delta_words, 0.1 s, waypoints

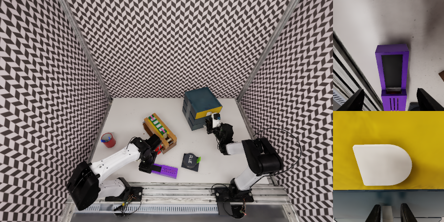R 281 772 533, -29 21 93, 95 -1 30, 27. L -97 817 249, 11 99 -4, 28 1 96, 67. Camera 901, -1 78 62, 100 1 0

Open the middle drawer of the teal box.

R left 2 down 13 near 2 tipnear 2 close 1 L right 0 tipaway 0 open 1
